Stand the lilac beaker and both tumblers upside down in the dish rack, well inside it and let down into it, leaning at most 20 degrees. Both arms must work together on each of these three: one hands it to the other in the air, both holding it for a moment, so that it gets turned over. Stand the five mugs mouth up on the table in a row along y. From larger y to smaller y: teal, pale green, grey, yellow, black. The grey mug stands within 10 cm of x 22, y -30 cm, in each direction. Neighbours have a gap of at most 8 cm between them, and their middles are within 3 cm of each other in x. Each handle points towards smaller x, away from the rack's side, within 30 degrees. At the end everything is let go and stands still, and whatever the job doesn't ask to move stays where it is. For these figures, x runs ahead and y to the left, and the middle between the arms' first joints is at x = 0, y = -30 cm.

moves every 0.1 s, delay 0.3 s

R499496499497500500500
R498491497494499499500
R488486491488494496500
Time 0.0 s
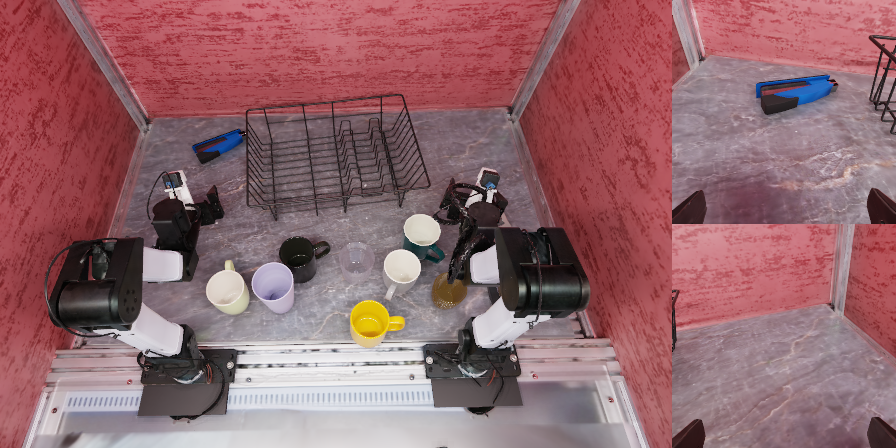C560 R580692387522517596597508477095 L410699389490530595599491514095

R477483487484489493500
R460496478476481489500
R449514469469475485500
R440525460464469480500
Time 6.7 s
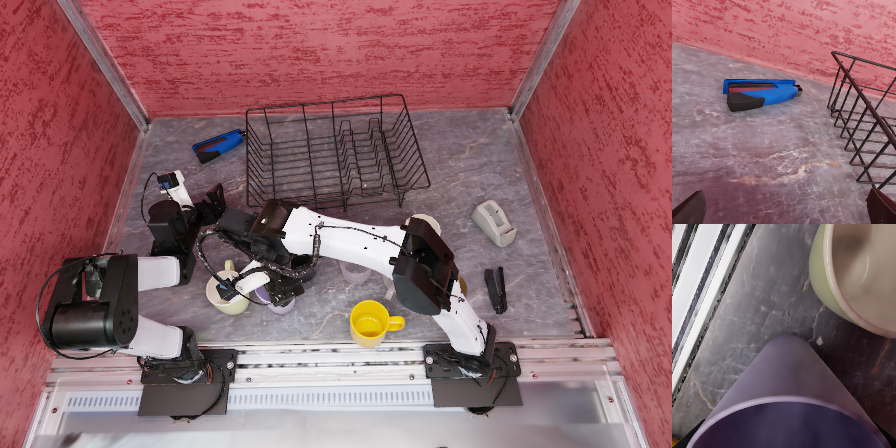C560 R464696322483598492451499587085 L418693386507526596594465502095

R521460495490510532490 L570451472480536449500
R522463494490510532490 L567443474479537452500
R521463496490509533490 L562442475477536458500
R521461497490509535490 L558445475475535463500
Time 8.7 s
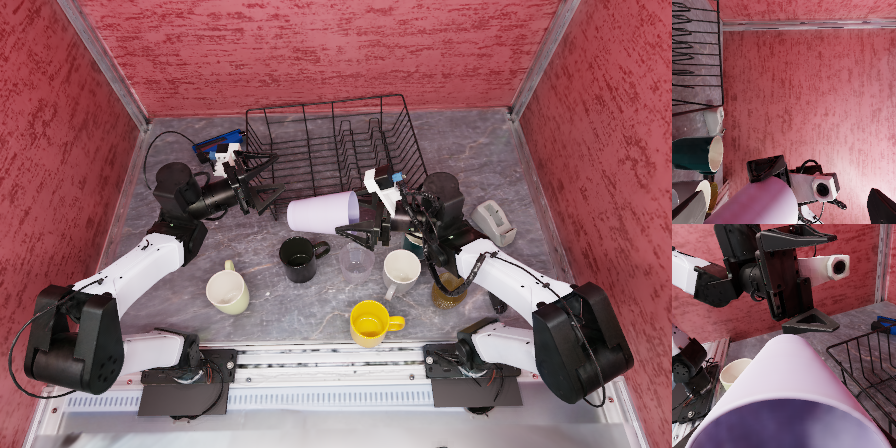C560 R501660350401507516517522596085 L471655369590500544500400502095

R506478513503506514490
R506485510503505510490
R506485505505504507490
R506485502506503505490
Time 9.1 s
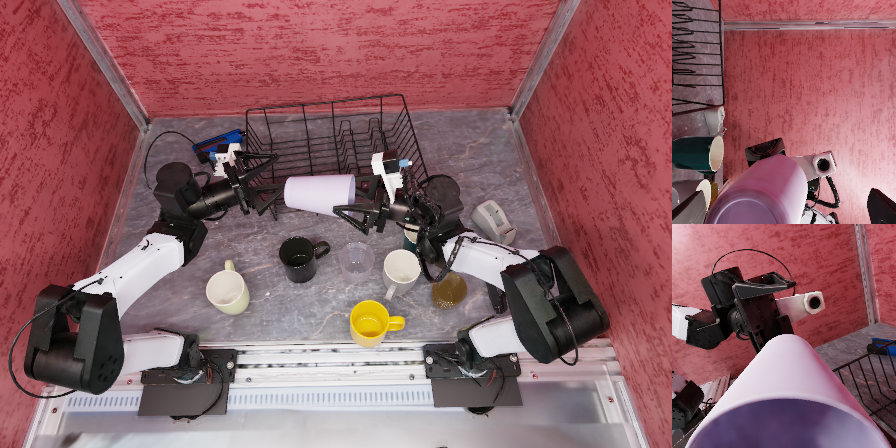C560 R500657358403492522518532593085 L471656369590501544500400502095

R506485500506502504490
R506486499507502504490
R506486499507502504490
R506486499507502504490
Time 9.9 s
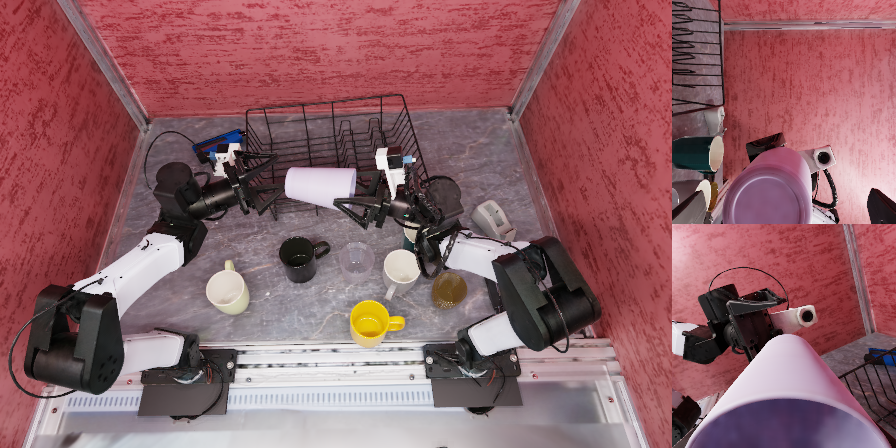C560 R501655360404486524519533592085 L471655369590501544500400502095

R501499498
hold
hold
hold
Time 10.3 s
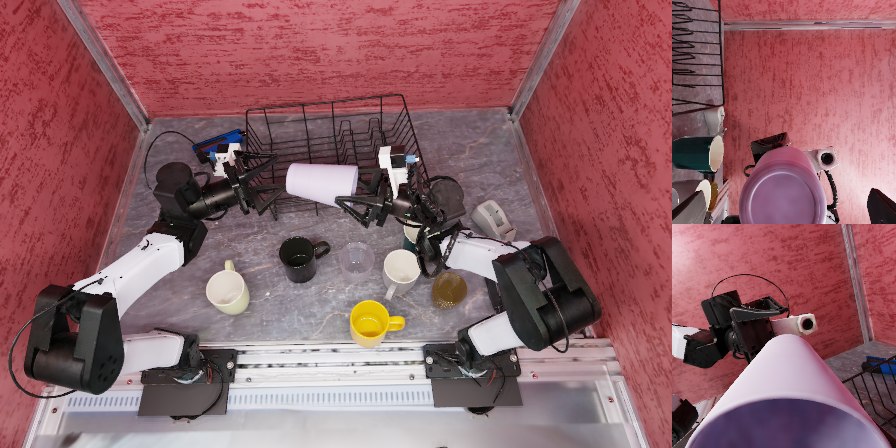C560 R501653360404484525519531593085 L471655369590501544500400502095

hold
hold
hold
hold
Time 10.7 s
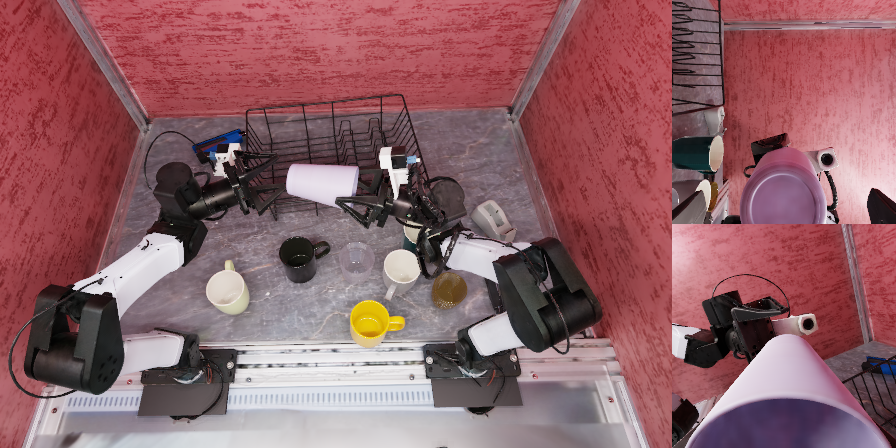C560 R502653359404484525519531593085 L471655369590501544500400502095

L506501500
L512502499500498500500
L521502498
L526501498501497499500
L523501499501497499500
L520500500501497499500
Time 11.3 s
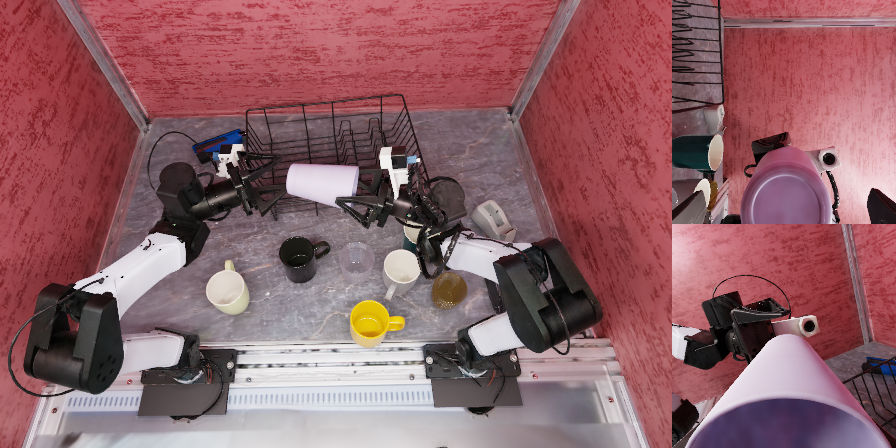C560 R502653359404484525519531593085 L474656368590501543500400503095

L512497501502497499500
L507495501502498499500
L502495502502498499500
L501495502502498499500
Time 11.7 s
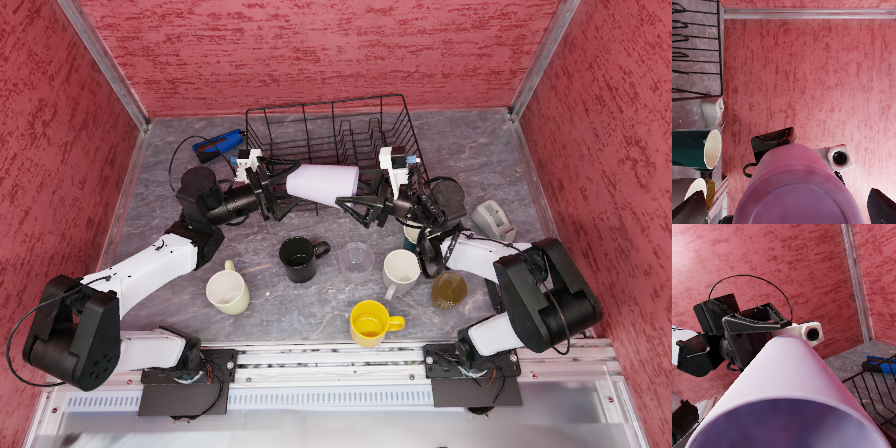C560 R502653359404484525519531593085 L482658366590502543500400504095

L501496501502499499460
L501496501502499499460
L500496501502499499460
R499498500 L500498500501499500460
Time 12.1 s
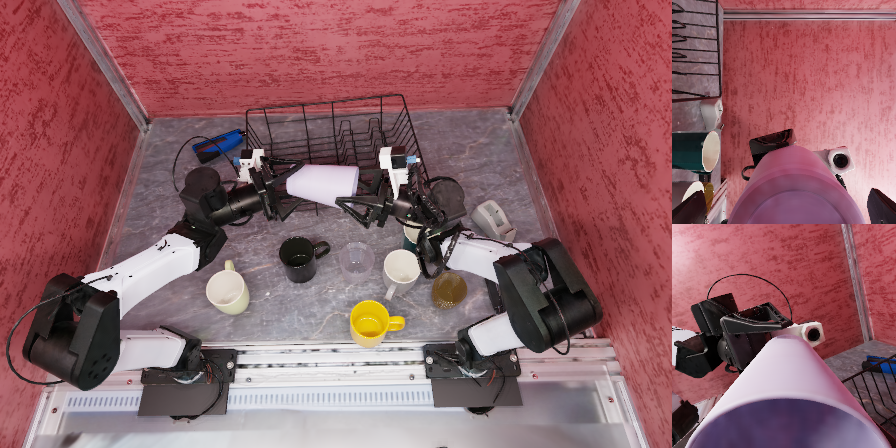C560 R502653359404484525519531593085 L483657367590502544500400504085

R499498500 L500498500501499500460
L500498500501499500460
hold
R500498500
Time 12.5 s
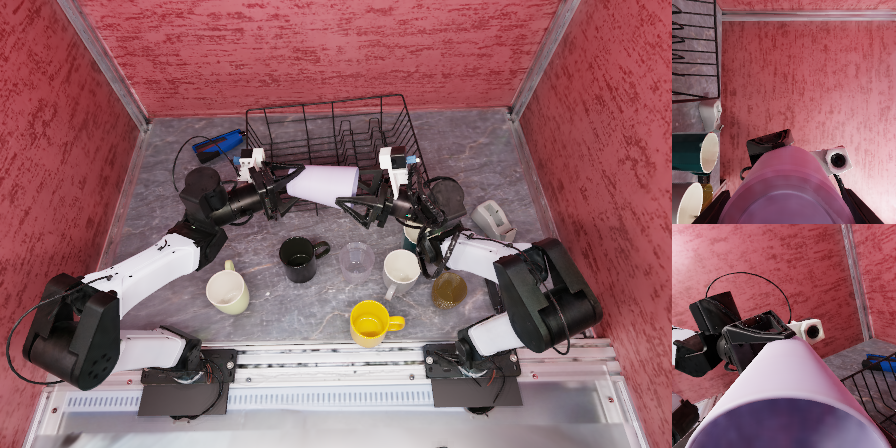C560 R502654360404485525519532593085 L483657367590501544500400503065

hold
hold
hold
hold
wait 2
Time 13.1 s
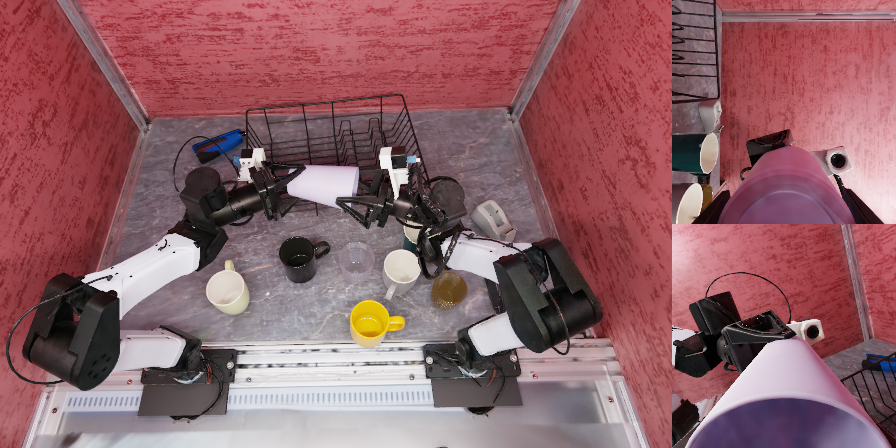C560 R502654360404485525519532593085 L483657367590501544500400503065

hold
R499499500501501500514
R499499501501501500511
R500499501500501500509
hold
R500502501 L501499498
L501499498
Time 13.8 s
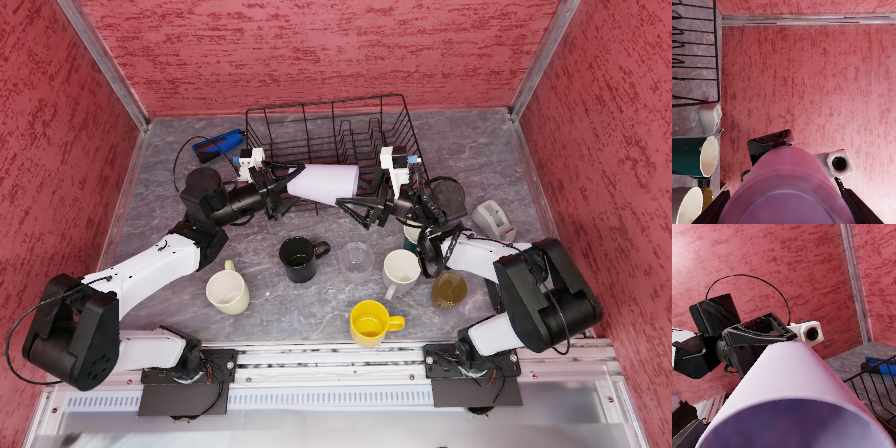C560 R502653360405484525519531593094 L483657367589501546500400502065

R504502499
R508502497499499499500
R516505494498499499500
R522509491496498498500
R526521489490498495500 L494506506501502505490
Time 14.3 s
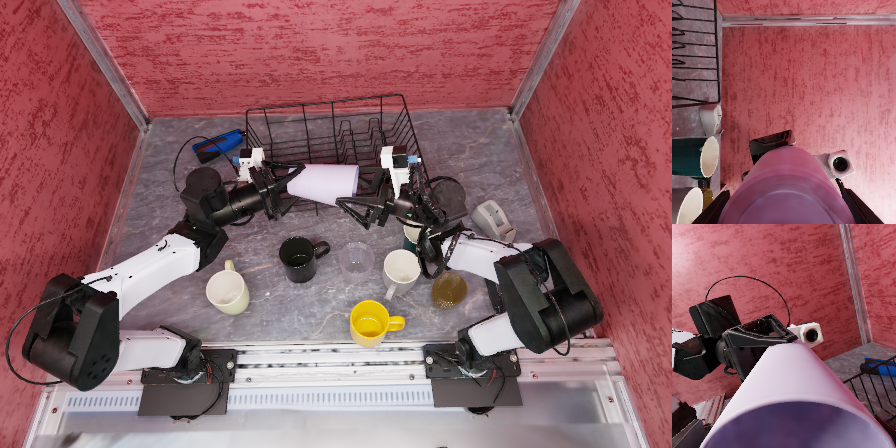C560 R502652360405483526520530593094 L483657367589501546500400502065

R526530487484498493500 L489513512502503511490
R524539485477500489500 L487525525505504525490
R522547485472502487500 L486540537506504537490
R515553484470504483500 L488552546507506550490
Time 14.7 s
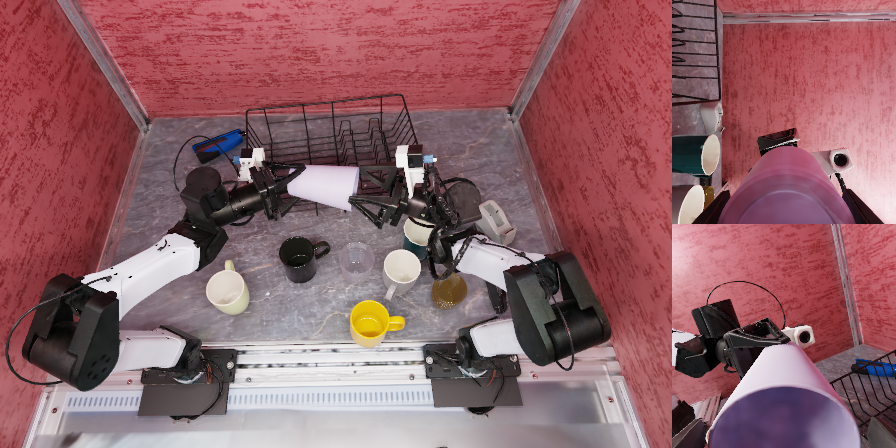C560 R510651359405484528523530593094 L483657367590503544502400502065

R510560484469505480500 L486563548507507558490
R506563484468506477500 L483565551509507562490
R505558485470507474500 L478565553510507564490
R504551483473506472500 L477560555510506563490
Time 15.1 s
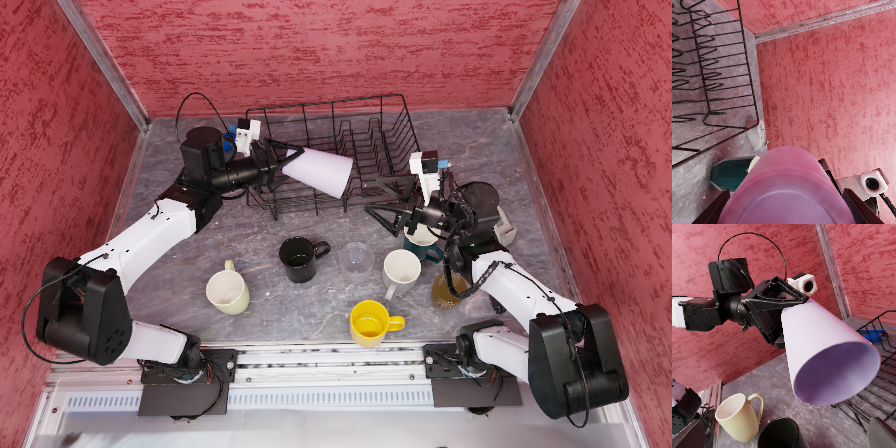C560 R517656355406498535531541586094 L480658382586525544533406489065

R505548481475505469500 L479553556511506562490
R506548480477504467500 L483550555512505557490
R507546479478502465500 L487549554512505553490
R508546480479501464500 L490553546510503544490
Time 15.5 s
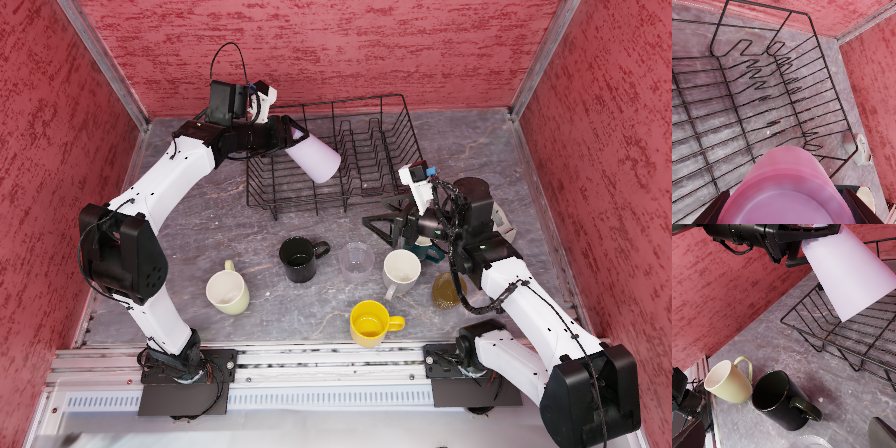C560 R517666352412527539548549573094 L476667404563561549577441474065

R510545480479500463500 L493555541508502535490
R511543479481498462500 L494553524503501523490
R512540479482496461500 L497545512500500513490
R511537479483493461500 L497533504499499507490
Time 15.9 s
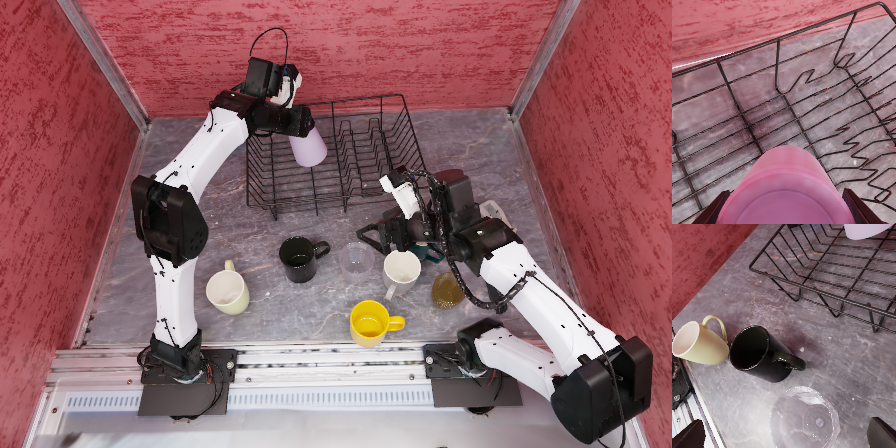C560 R516673348426558535564542565094 L477677422535574557592485463065

R511535479484492461500 L497527501498499504490
R511533479485490462500 L497526499497499504490
R512531479486490464500 L498524498497499504490
R511528481487489467500 L498525498497499504490
